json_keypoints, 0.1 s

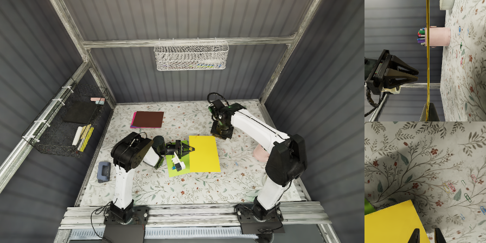R 341 -161 145, 17 -3 -98, -35 -93 -3, 18. L 287 -14 106, -1 -100 -1, -2 1 -100, 0. Camera -79 23 821, 62 2 -79, -1 -100 -3
{"right": {"points": [320.3, -157.7, 262.8, 347.7, -143.9, 145.3, 334.4, -179.0, 144.1]}, "left": {"points": [288.8, 106.3, 107.5, 287.1, -13.5, 95.9, 287.5, -13.8, 116.3]}}

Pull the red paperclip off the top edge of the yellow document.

{"right": {"points": [328.8, -115.7, 266.1, 355.8, -108.3, 148.0, 337.8, -141.0, 147.7]}, "left": {"points": [288.8, 106.3, 107.6, 287.1, -13.5, 96.1, 287.5, -13.8, 116.1]}}
